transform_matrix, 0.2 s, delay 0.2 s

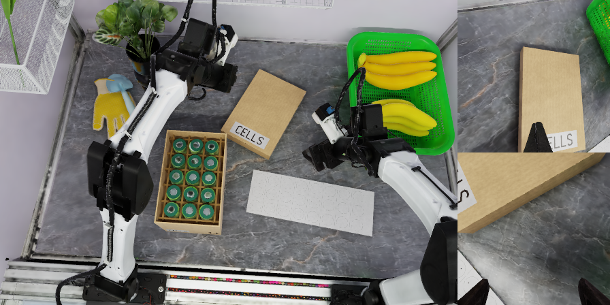R 375 -172 70, 35 41 -84, 58 -80 -15, 88. L 515 69 156, 38 -51 -78, -43 -84 33, 0. Camera 43 53 901, 34 2 -94, 6 -100 0
right matrix: 0.737 0.577 0.353 0.375 0.435 -0.804 0.406 -0.172 0.517 -0.145 -0.843 0.070; gripper: 0.088
left matrix: 0.818 -0.434 0.379 0.515 -0.209 -0.837 -0.506 0.069 0.536 0.334 -0.775 0.156; gripper: 0.000

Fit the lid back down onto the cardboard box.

right matrix: 0.305 0.898 0.316 0.435 0.635 -0.439 0.636 -0.127 0.710 0.007 -0.704 0.077
left matrix: 0.819 -0.433 0.376 0.539 -0.197 -0.829 -0.524 0.067 0.539 0.355 -0.764 0.085
